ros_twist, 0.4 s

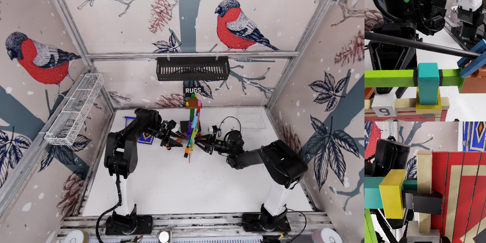R 339 -11 177, 29 96 -1, -1 -1 -100, 25. L 312 66 212, -29 -91 -28, -95 31 -2, 38. Camera -126 65 876, 65 -1 -76, -2 -100 -1

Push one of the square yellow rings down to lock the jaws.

right_twist: {linear: {x: 0.001, y: 0.000, z: 0.000}, angular: {x: 0.00, y: 0.00, z: 0.00}}
right_gripper: {position: 0.000}
left_twist: {linear: {x: 0.009, y: 0.025, z: 0.010}, angular: {x: 0.00, y: 0.01, z: 0.00}}
left_gripper: {position: 0.039}
